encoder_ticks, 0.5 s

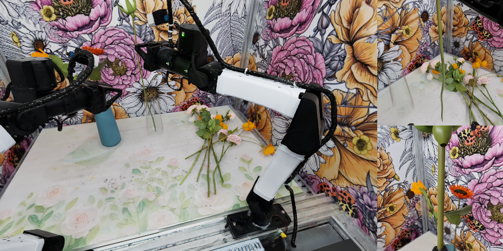R joints 41 81 83 6 -4 4, 342 0 490, 71 69 15, 70 -71 -6, 2. L joints -27 57 64 -17 21 3, 270 90 394, 64 -75 -17, -76 -65 0, 45. Camera -284 7 633, 80 -20 -57, -25 -97 0
2512,2972,2996,2112,2006,2088,2,1735,2701,2778,1850,2291,2085,45

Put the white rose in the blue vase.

2512,2981,2990,2127,1998,2086,0,1735,2701,2778,1850,2291,2085,45
